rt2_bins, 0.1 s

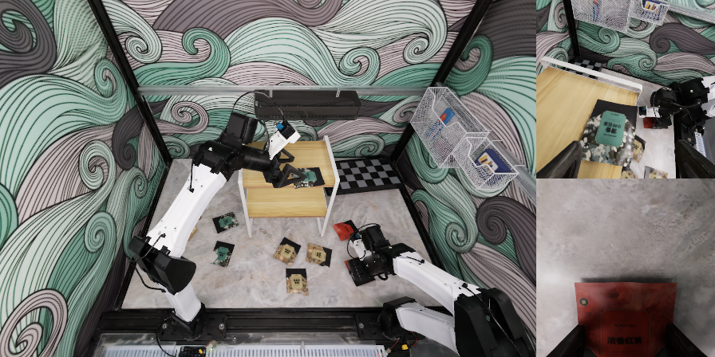R 177 -258 14, 20 5 -98, 27 -96 1, 67. L 317 -2 405, 15 -89 -42, -95 -24 18, 84. Camera -131 74 890, 64 0 -76, 0 -100 0

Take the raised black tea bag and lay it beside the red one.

0 128 128 128 128 128 127 0 132 126 126 129 123 124 25
